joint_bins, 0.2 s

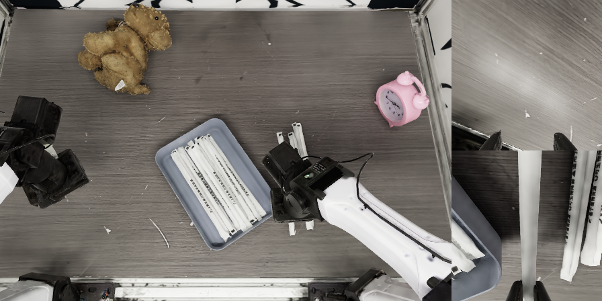R joints 36 83 49 -55 -1 32, 182 -170 54, -1 0 -100, 7 -100 0, 8. L joints -5 79 61 -70 -1 -39, 216 282 121, -2 0 -100, 54 -84 -1, 40. Camera 52 -29 843, 32 0 -95, 0 -100 0

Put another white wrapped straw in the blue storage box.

127 129 127 129 128 128 18 128 128 128 128 128 128 122
